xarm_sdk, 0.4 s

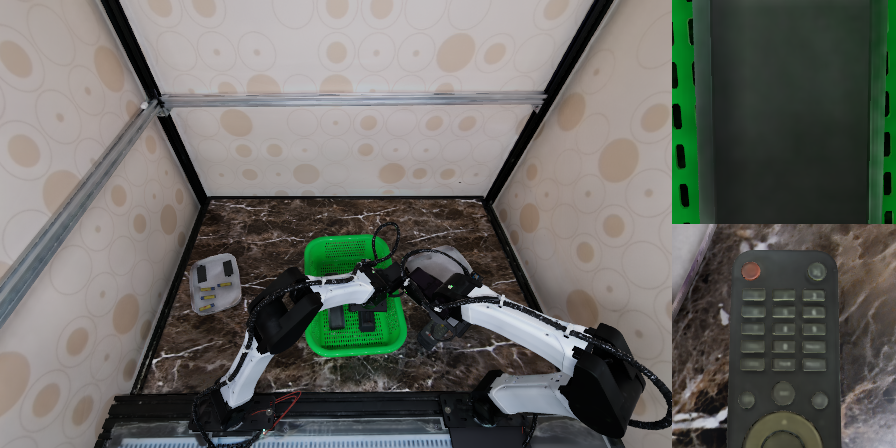R 214 -251 119, 37 -43 -82, -76 -65 1, 72. L 287 -37 21, 34 0 -94, -1 -100 0, 61. Camera -129 65 881, 65 -1 -76, -1 -100 1
right.set_servo_cartesian([214.1, -250.9, 118.8, 179.6, -34.6, -49.0])
right.set_gripper_position(654)
left.set_servo_cartesian([287.3, -37.3, 20.7, 179.9, -20.0, -0.5])
left.set_gripper_position(558)

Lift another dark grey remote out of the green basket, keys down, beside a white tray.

right.set_servo_cartesian([211.7, -252.6, 129.7, 180.2, -35.5, -50.4])
right.set_gripper_position(655)
left.set_servo_cartesian([287.3, -37.3, 20.7, 180.0, -20.1, -0.4])
left.set_gripper_position(552)
